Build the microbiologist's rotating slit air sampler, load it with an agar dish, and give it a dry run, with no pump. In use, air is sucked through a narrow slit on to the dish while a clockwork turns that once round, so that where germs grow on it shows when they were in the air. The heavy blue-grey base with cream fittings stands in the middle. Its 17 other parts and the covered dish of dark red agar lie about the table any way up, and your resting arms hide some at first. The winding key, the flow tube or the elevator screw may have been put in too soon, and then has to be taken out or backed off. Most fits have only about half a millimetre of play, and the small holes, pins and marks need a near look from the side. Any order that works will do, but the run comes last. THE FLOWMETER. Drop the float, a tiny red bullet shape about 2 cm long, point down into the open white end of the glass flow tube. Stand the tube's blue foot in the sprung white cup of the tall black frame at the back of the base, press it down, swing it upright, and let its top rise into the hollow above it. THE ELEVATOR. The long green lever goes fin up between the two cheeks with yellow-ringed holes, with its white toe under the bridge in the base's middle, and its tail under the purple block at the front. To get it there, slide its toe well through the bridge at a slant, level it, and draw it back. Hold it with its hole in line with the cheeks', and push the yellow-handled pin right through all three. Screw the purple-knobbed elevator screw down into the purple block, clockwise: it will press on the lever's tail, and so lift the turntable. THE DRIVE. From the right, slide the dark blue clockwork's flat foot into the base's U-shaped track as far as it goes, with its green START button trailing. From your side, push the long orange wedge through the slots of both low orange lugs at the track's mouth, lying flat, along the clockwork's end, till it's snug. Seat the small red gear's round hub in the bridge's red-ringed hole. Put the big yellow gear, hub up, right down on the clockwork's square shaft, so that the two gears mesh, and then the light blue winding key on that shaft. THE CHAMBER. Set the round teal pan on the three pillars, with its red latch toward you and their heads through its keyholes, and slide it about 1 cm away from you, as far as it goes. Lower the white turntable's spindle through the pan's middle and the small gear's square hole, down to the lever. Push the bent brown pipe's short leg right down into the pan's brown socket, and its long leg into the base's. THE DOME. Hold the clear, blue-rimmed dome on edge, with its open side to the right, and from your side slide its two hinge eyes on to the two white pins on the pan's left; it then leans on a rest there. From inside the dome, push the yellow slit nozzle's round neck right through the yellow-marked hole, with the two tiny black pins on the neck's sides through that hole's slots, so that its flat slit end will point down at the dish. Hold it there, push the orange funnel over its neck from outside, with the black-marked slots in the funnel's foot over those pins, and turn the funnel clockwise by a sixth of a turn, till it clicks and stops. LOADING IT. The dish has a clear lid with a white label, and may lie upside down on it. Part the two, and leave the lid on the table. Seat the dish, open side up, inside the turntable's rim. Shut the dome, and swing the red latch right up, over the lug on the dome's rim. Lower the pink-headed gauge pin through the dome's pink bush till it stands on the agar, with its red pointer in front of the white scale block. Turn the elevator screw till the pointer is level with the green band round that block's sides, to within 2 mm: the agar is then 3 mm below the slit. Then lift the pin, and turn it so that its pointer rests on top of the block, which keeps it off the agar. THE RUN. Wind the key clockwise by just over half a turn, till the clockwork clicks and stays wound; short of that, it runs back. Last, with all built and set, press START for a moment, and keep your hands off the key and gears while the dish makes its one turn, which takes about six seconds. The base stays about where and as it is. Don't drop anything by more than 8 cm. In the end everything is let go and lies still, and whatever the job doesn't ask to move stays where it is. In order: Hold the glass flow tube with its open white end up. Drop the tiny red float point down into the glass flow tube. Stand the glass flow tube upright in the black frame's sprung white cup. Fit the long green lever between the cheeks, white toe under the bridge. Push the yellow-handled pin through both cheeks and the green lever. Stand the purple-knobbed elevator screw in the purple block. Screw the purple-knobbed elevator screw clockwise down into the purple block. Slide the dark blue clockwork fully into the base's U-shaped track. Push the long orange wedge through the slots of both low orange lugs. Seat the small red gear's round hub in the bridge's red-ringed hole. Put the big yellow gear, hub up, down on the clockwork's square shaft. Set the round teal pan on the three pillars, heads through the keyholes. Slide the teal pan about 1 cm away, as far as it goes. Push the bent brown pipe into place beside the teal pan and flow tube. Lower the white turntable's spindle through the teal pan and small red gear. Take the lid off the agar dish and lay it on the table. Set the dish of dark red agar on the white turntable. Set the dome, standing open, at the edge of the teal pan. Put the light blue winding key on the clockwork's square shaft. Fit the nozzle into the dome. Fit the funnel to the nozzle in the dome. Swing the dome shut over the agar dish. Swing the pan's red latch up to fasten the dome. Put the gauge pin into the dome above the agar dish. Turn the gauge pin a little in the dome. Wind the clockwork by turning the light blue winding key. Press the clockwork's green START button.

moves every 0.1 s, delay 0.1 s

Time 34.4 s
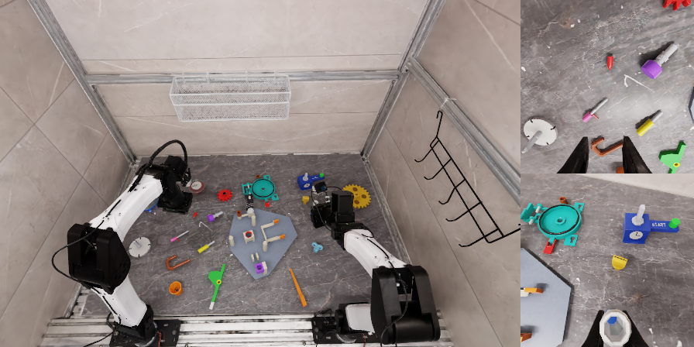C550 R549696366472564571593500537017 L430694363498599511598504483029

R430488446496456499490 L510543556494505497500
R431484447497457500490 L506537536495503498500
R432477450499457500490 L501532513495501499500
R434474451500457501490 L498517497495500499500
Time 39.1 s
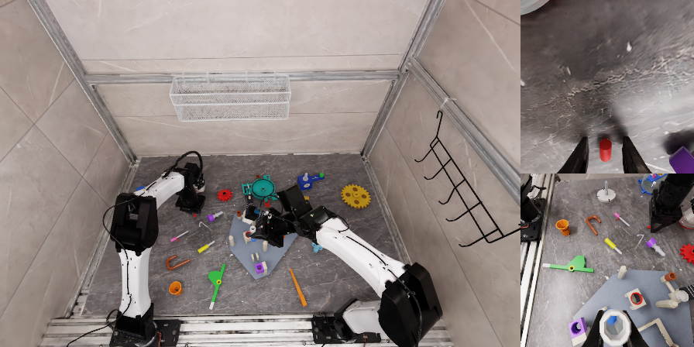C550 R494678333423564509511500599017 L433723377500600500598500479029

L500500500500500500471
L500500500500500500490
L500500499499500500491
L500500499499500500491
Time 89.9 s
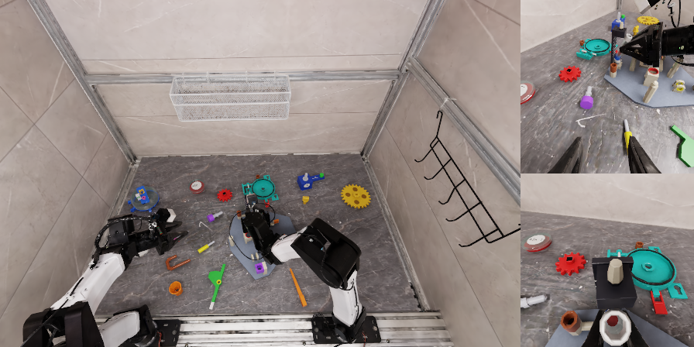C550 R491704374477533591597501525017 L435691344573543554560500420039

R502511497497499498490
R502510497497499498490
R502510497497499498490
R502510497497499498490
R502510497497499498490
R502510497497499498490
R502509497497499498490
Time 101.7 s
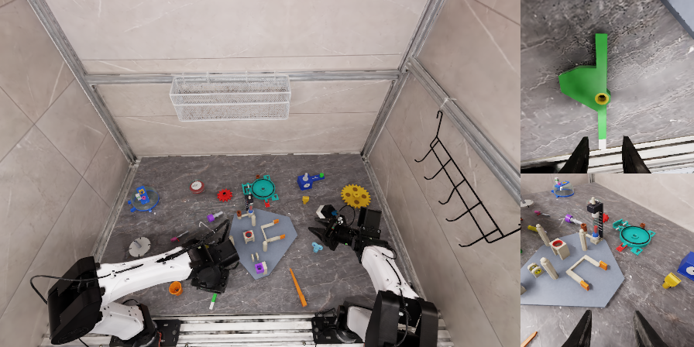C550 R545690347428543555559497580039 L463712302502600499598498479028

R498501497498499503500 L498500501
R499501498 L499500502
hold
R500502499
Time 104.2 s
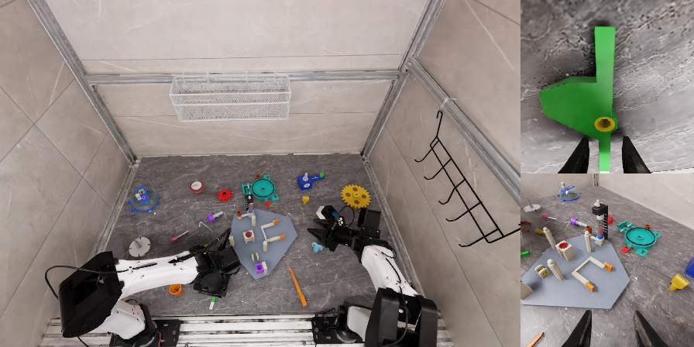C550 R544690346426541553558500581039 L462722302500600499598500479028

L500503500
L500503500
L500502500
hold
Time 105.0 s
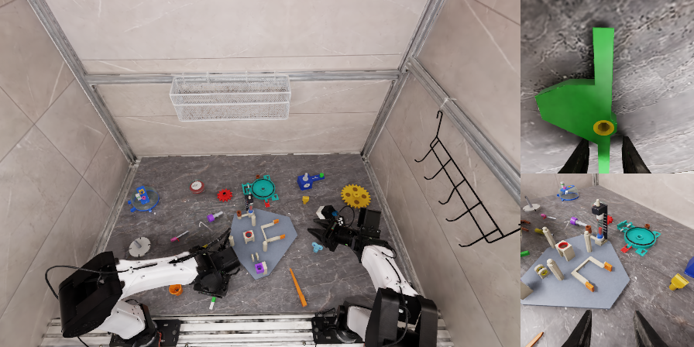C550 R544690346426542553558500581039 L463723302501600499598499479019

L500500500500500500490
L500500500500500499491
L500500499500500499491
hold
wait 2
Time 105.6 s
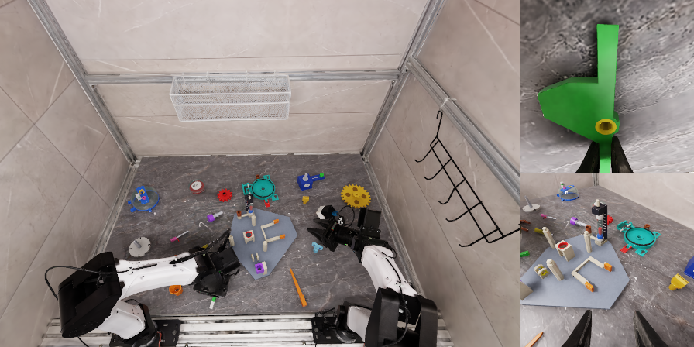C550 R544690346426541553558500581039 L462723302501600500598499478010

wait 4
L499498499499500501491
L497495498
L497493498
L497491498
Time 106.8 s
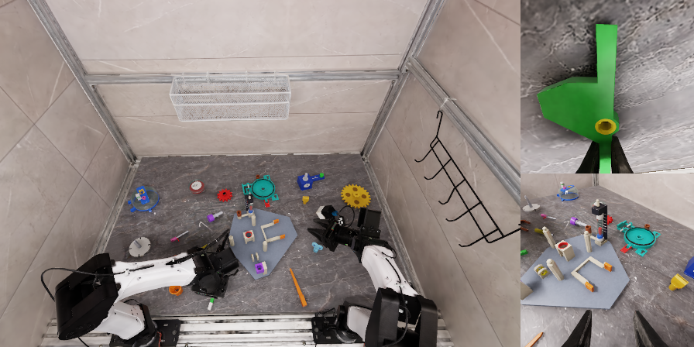C550 R544690346426541553558500581039 L461722301499600499598500478009

L503480502
L504479502
L504479502
L503480501
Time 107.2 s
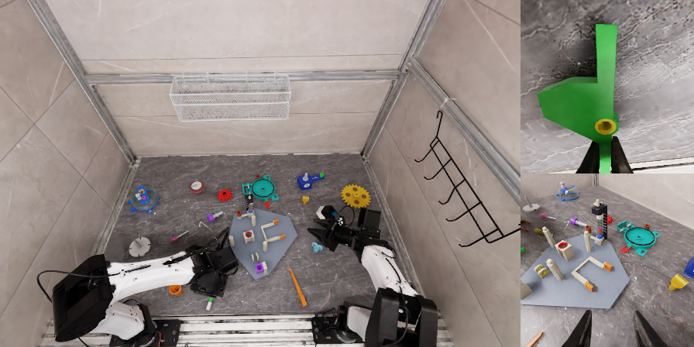C550 R544690346426541553558500581039 L461719301499600499598501478009

L503480501
L502480501
L502480502
L503479502
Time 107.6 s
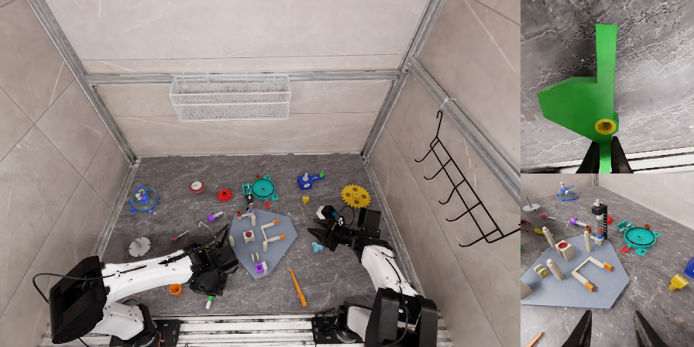C550 R544690346426541553558500581039 L461716301499600499598501478009

L503479502
L503479501
L503479502501501499491
L503479502
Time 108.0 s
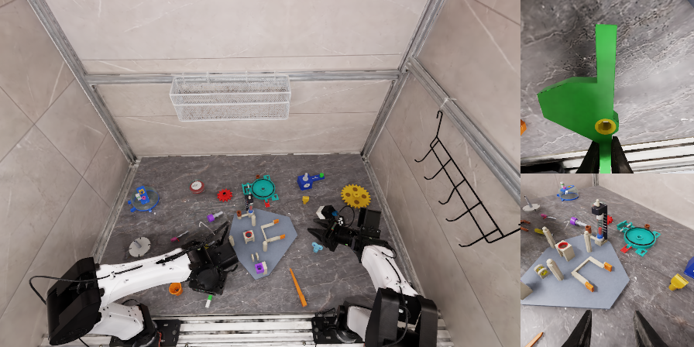C550 R544690346426541553558500581039 L461713301499600499598501478009

L500475510507507502491
L497472516512512504491
L514460530524522500491
L533450540533529495491
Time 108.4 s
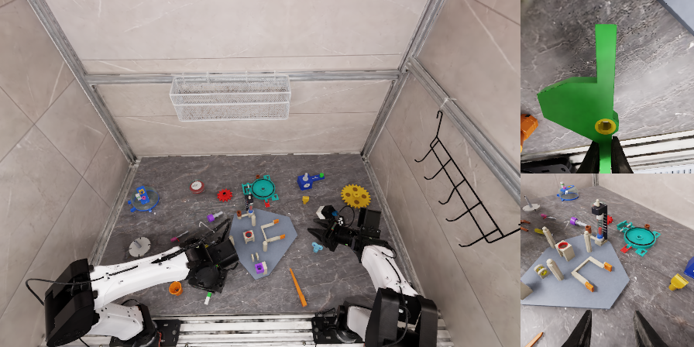C550 R544690346426541553558500581039 L461708303498600504596503472009

L543450544539535493491
L545454546541536493491
L543459544542537494491
L544460544543537494491
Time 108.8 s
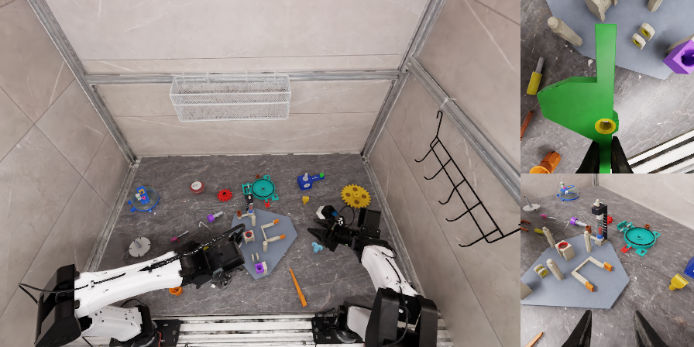C550 R544690346426541553558500581039 L472697312510594534582512443009

L543460541544537494491
L545456541545537493491
L547451538546537491491
L548447536547538489491
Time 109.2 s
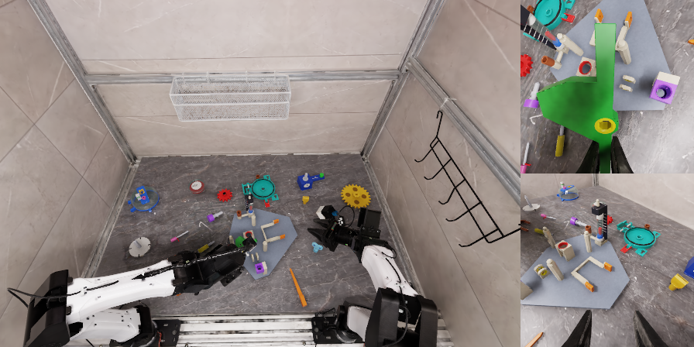C550 R544690346426541553558500581039 L481693321531577556555533424009

R497504497479507499482 L546445534547538487491
R494509495458513499482 L545442532548538486491
R485493500448517494491 L544442528548539486491
R480480503445519489500 L544441524549540486491
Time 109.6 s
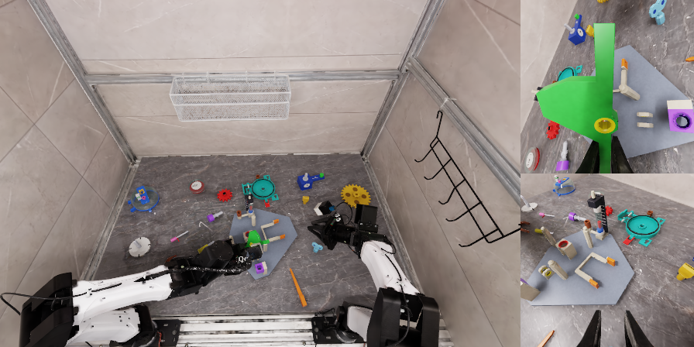C550 R542690346429552548562514577022 L489690329556554563528560425010

R473469497448521482500 L541449523547540488491
R473467490450523476500 L538455520546541490491
R475468476456526470500 L533461522542536491491
R480468467461528465500 L528467523537532492491
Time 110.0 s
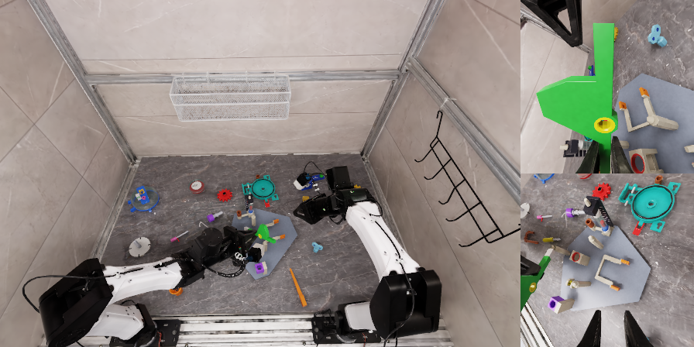C550 R529676352444578528574532559022 L497687338578532554506582442009

R475465465475524466500 L524467524530524492491
R470461470488520470500 L520465526524516491491
R475479474495512478500 L515464517518511491491
R482496479498506485500 L511469509513507492491
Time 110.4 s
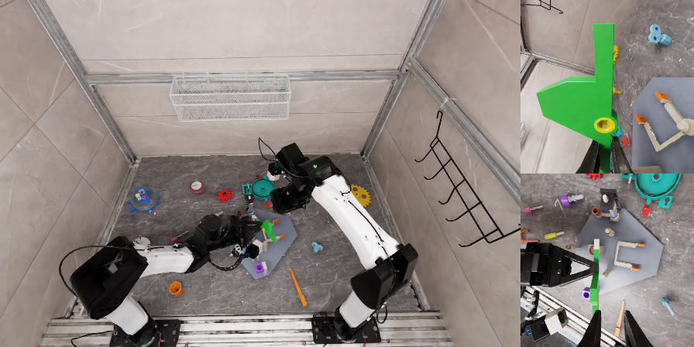C550 R512662345470594518588520543022 L501688346588522542497591459009

R499507486497504490500 L508473504510505493491
R505505496498504493500 L507475505509503494491
R506501499499503496500 L507477506508502494491
R505500499500502497500 L506478506507502494491
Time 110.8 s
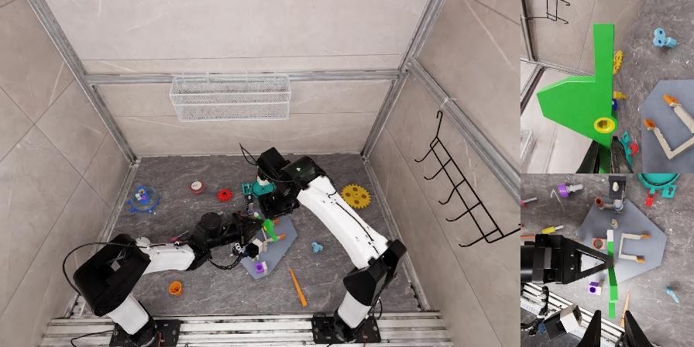C550 R508662341478596516591514540022 L502686346590519540497593463009

R504499499 L505480506506501495491
R503499499 L503487504504501497491
R503499499 L501494503
R502498499
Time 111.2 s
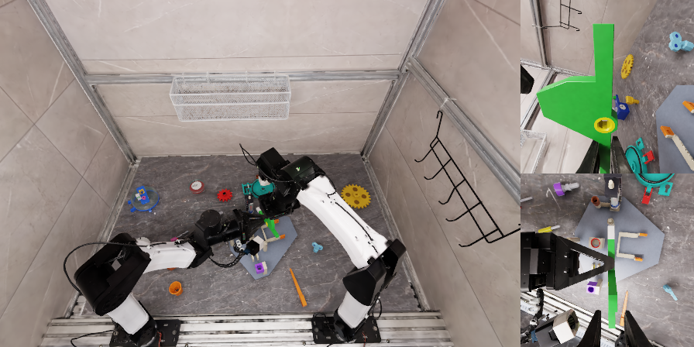C550 R509663341480597516591512539022 L504680347591512539501595469009

R500498500 L499502501
R499498500 L499503500
R499498500 L499502500
L500502500
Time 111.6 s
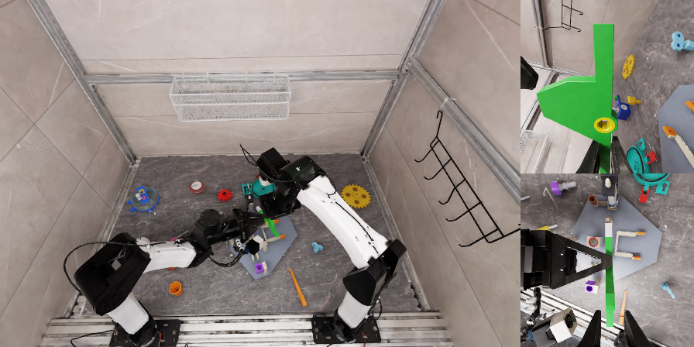C550 R510663341481597516592511538022 L504680348591512539501595469009

L500502500
L500502500
L500502500
L500502500
L500502500
L500502500
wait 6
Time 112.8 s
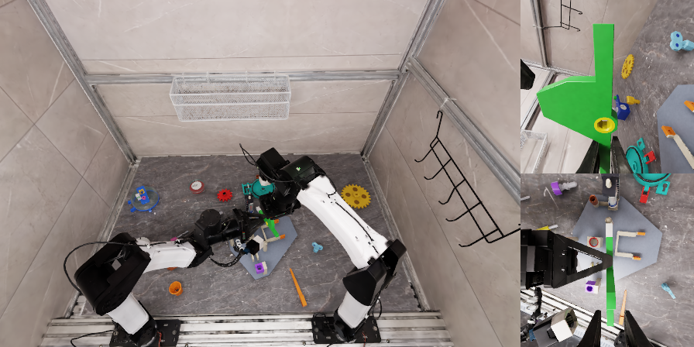C550 R510662341481597517592511538022 L504680348591512539501595469009

hold
R498506501
R497512502500499501500
R497512502
R497514501
R497511502
R497512502
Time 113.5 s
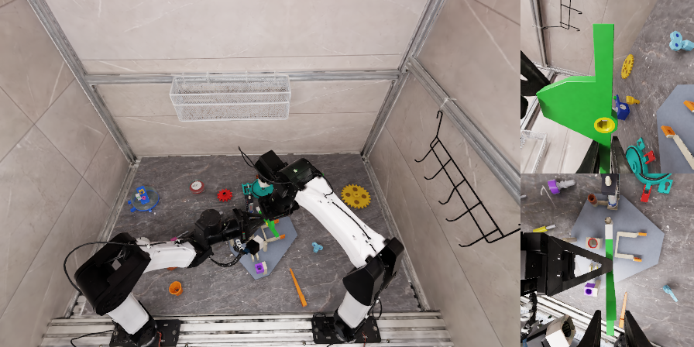C550 R509666342482597516592511538022 L504680348591512539501595469009

R497510501
R498507501
R498507501
R499507501
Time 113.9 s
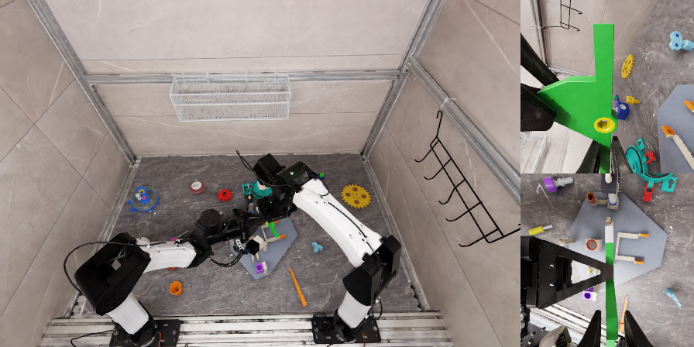C550 R508670342482597516592511539022 L504680348591512539501595469009

R499507500
R499504499
hold
hold
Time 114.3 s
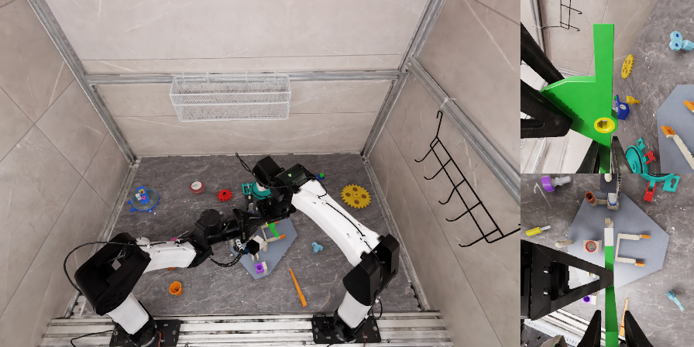C550 R508672343482597516592511539022 L504680348591512539501595469009

R501499498
R501499498
R501499498
hold
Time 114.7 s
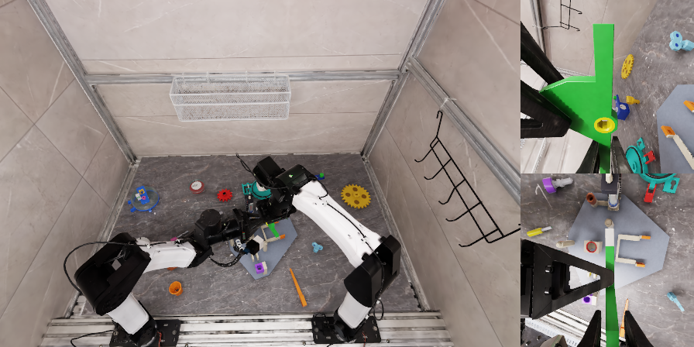C550 R508672343481597517591511539022 L504680348591512539501595469009

hold
hold
hold
R500500500500500500478
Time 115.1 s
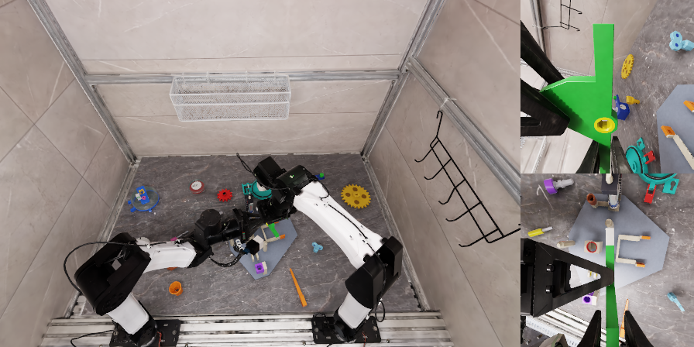C550 R508672343481597517591512539022 L504680348591512539501595469009

R500501500500500500478
R500501500500500500490
R501501500500500499491
R501500500500500499491
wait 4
L499500500499500500523
L500500500499500500523
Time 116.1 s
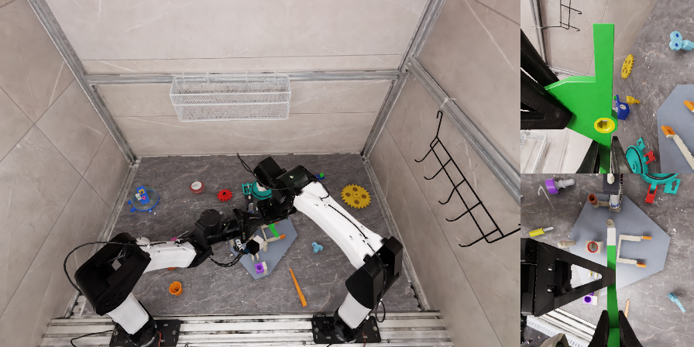C550 R508672342480597517591512539010 L504680348591512539501595469011

L500500500499500500518
hold
hold
hold
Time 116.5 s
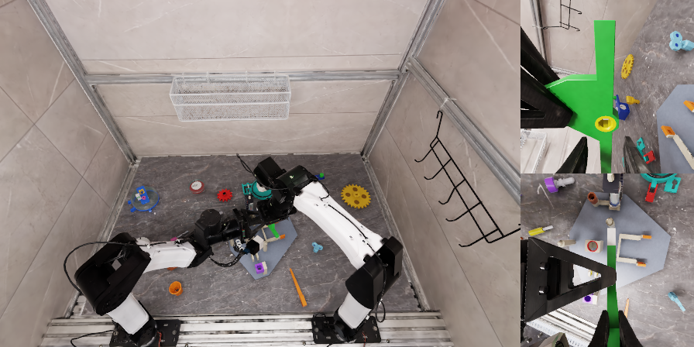C550 R508672342480597516591512539010 L504680348591512539501595468031

hold
hold
hold
hold
L494499498
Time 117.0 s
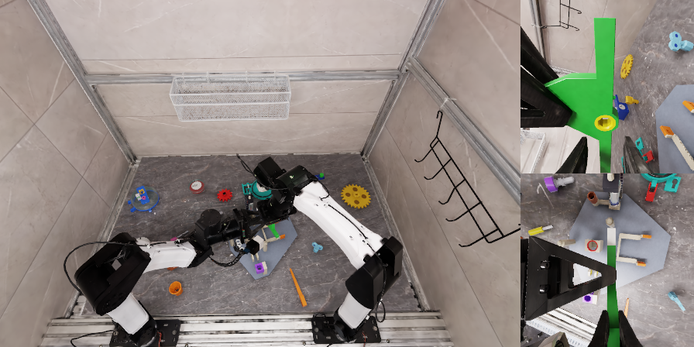C550 R508672342480597516591512539010 L504681348591513539501595468031

L489498495
L481497491
L473497488
L457510484482493497500
L443524481464486494500
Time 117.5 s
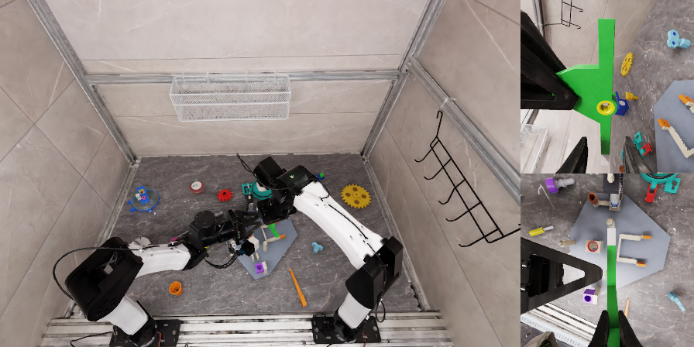C550 R508671342480597517591512539010 L499680346590513541502594466031

L435536476453482493500
L435541475450480493500
L437545474450480494500
L438550471450481495500
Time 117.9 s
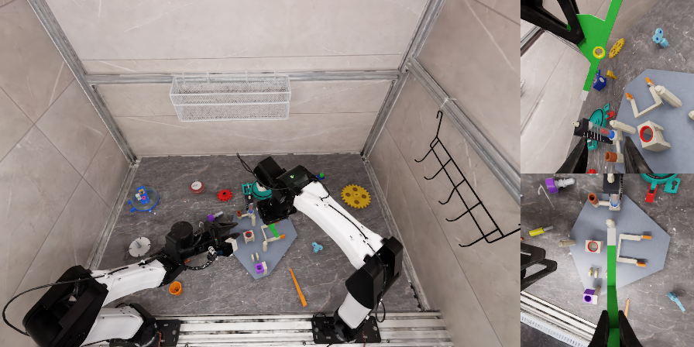C550 R508671342480597517591512539010 L479687340583524550517574435031

L439552468451482494500
L442553464451484493500
L445553464454485493500
L447552465457487492500
